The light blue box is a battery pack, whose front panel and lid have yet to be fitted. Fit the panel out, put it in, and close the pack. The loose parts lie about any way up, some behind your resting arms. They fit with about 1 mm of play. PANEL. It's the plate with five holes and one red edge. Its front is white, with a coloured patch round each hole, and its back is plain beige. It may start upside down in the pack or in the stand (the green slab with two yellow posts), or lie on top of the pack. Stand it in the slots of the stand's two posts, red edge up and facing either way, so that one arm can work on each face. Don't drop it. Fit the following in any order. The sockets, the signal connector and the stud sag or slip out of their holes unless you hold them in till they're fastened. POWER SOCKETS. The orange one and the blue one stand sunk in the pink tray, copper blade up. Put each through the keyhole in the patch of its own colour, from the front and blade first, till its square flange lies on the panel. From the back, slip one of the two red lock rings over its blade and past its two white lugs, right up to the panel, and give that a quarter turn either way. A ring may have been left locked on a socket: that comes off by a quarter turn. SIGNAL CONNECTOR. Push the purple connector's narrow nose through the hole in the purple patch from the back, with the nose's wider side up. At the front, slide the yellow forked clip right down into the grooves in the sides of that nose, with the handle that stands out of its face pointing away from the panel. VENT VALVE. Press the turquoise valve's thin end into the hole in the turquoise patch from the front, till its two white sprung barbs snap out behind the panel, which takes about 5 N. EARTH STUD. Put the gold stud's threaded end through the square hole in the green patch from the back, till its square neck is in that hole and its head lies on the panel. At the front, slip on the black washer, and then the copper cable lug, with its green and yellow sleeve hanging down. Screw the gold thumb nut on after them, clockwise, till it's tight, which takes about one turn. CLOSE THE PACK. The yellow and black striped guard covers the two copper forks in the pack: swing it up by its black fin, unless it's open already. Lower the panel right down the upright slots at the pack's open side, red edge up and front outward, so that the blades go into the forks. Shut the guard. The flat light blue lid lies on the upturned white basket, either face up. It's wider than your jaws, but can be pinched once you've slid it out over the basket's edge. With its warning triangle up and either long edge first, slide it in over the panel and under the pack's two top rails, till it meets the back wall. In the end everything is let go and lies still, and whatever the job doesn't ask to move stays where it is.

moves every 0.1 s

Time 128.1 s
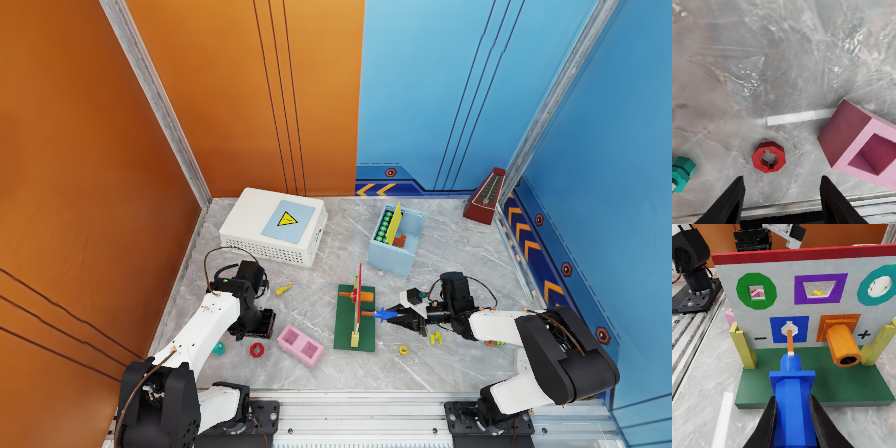C550 R537703338405530506507501600024 L451710329505600503599496489057

L490513483489492504500
L491513483489493504500
L489515483487492504500
L489515483487492504500
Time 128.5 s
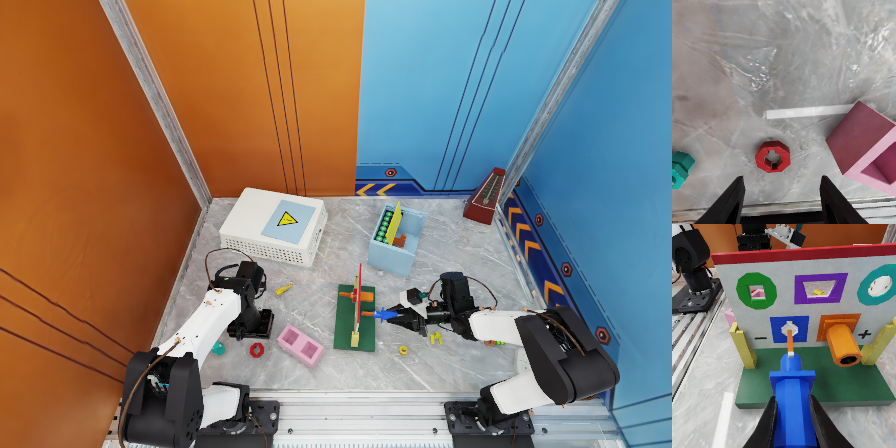C550 R537703338405530506507502600024 L449712328503600498600497494057

L490513483489493504500
L492510484491495503500
L494508485492496503500
L494507485492497502500
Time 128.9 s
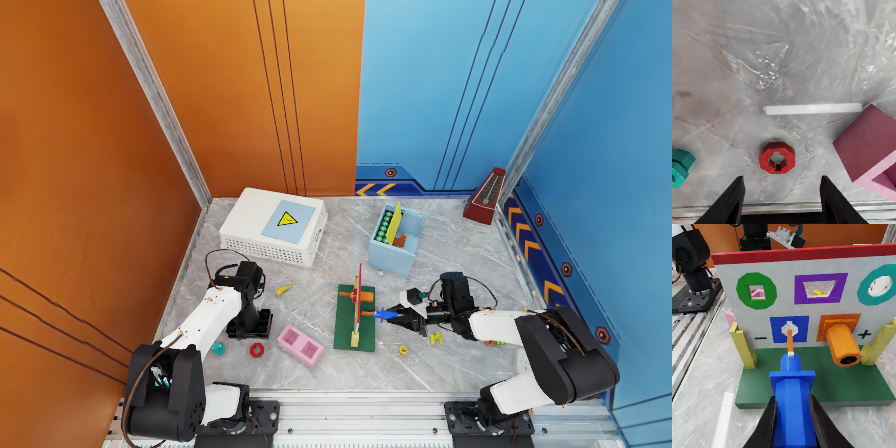C550 R537703338405530506507502600024 L448713328502600496600498497057

L495507484492497502500
L495507484492497502500
L496507484493498502500
L496506486493498502500
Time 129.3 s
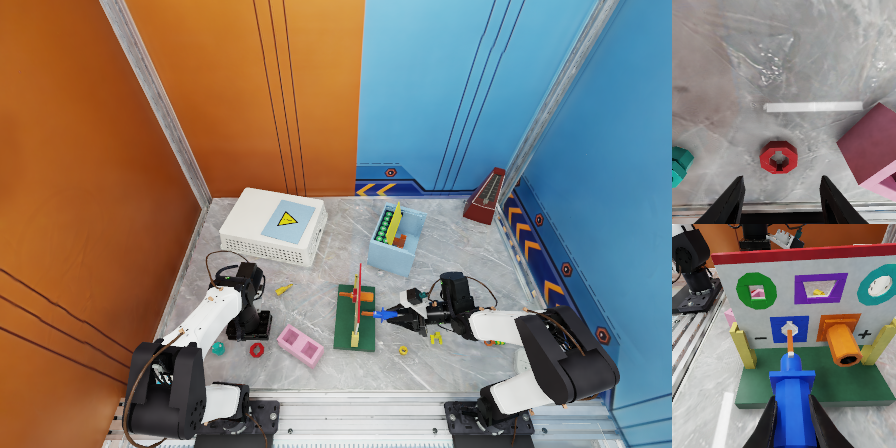C550 R537703338405530506507502600024 L448714327501600494600499498057

L497503490495498501500
L498501494497499501500
L499500496
L500500498
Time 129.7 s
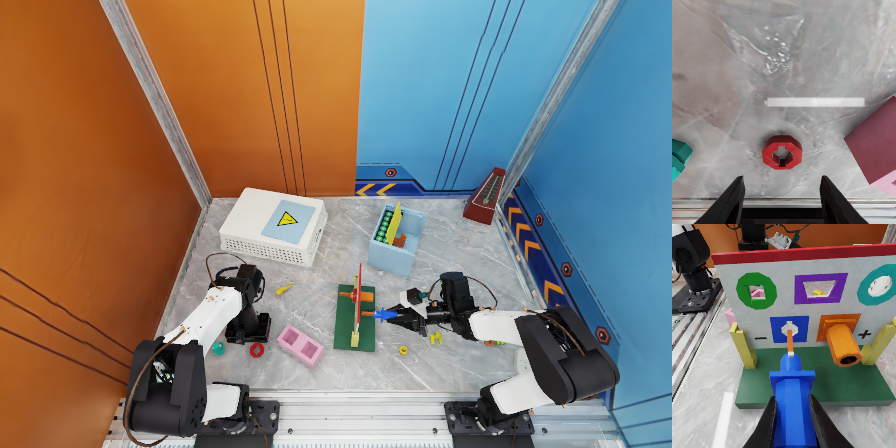C550 R537703338405530506507502600024 L447715325500600490600500500057

hold
hold
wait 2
R499502500 L500509497
R497504501 L500519495501500500500
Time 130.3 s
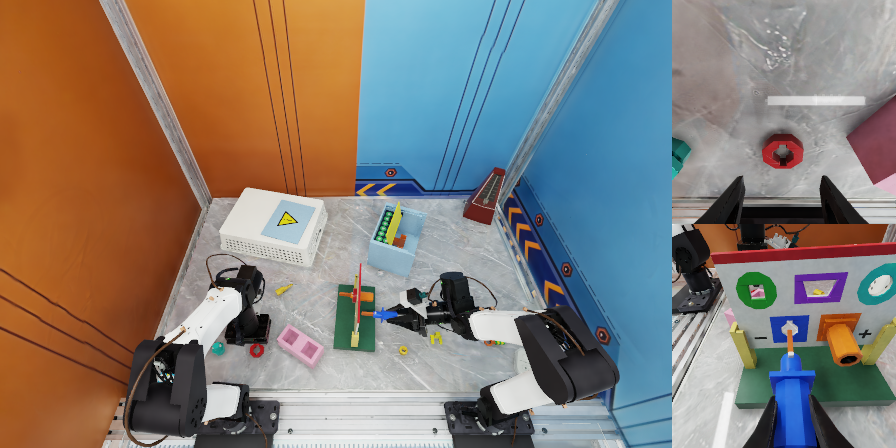C550 R537704338405530506507502600024 L447716324500599489600500500057

R496504501 L500522495
R494502502 L500519502504500500500
R493499502 L501513509505500500500
R493498504 L501512510505500500500
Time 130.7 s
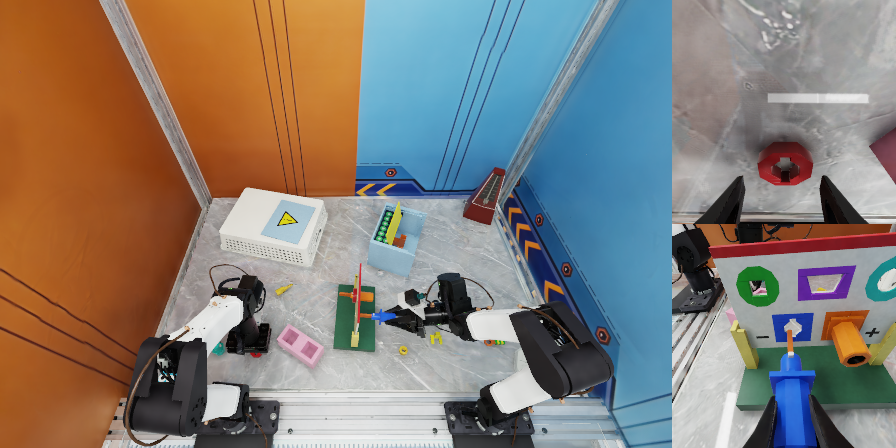C550 R536705337405530505506503600024 L446722321500599488600501500057

R495498504 L501509509504500500500
R497499504 L501508507504500500500
R498499504 L501505507503500500500
R498500504 L501503506
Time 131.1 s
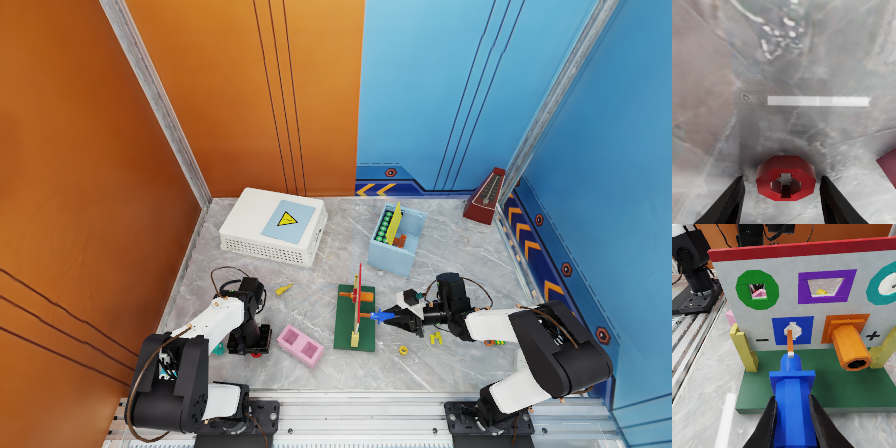C550 R535704338405530505506503600024 L446724321499599489600501501057

R498500504 L501501506
R498500503 L501501506
R499500503 L501501505
R500499502 L501500505
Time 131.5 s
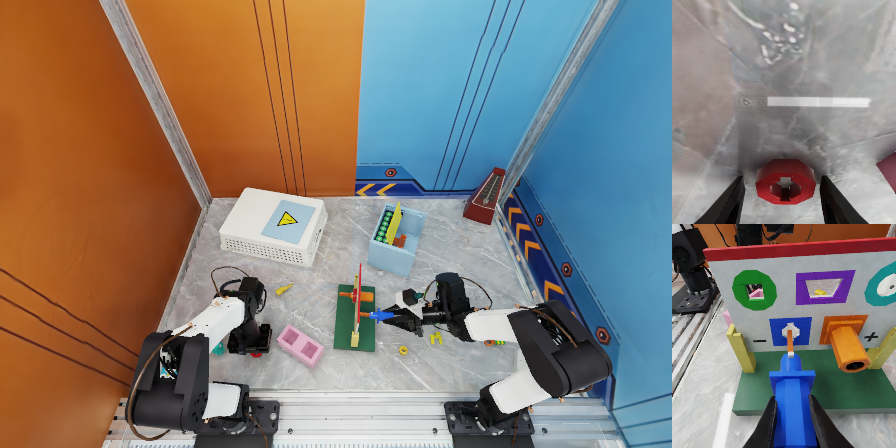C550 R535704338405530506507502600024 L446725322499599489600501501057

L501500504502500500460
L501500503501500500460
L500500502501501500462
L500500501501501500463
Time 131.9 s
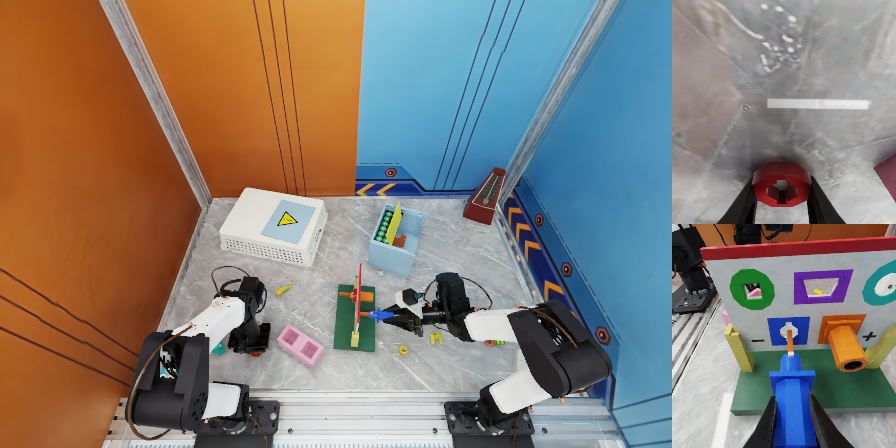C550 R535705338405530506507502600024 L446725323499600491600501501037

L500500501501501500463
L500499501500500500463
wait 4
L500486501
L500473501
L504463502503503497490
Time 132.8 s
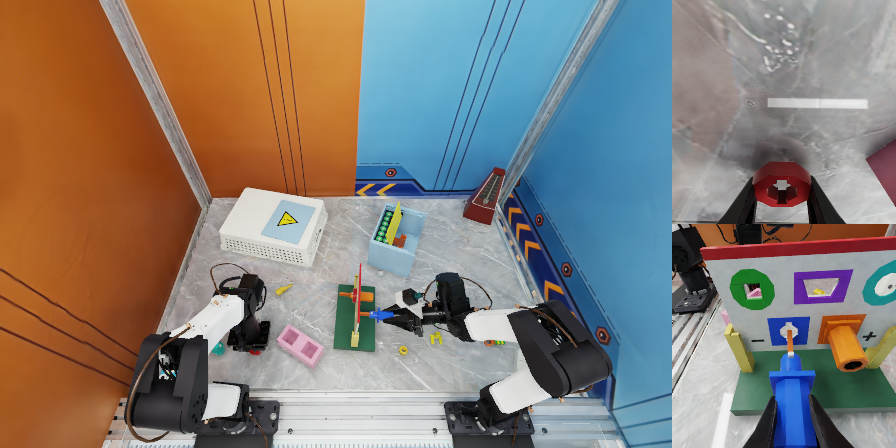C550 R535705338405530506507502600024 L447721324499600492600501501037

L507459502505506495490
L513468499507510491490
L519477499508514487490
L524483500509517484490
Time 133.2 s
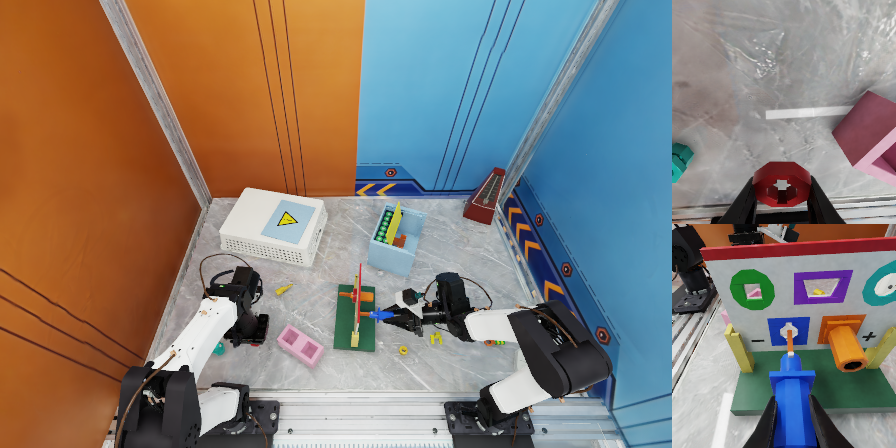C550 R535704338405530506507501600024 L449711326505600502600495493037

L527485504511519483490
L528486506513520482490
L529487506514520481490
L530489508515520481490
